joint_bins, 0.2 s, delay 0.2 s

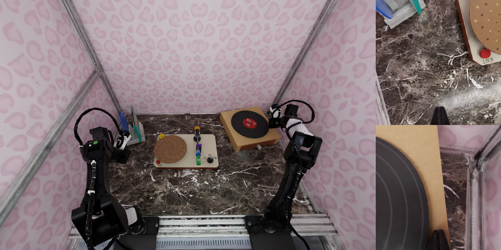R joints -23 136 112 -28 -17 -25, 577 -494 86, 66 4 -75, 13 -99 5, 0. L joints 23 73 66 -63 15 36, 273 374 192, 40 -11 -91, -26 -97 0, 0. Camera -115 61 888, 65 0 -76, -1 -100 -1

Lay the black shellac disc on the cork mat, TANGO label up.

128 128 128 128 128 128 0 128 128 128 128 128 128 0
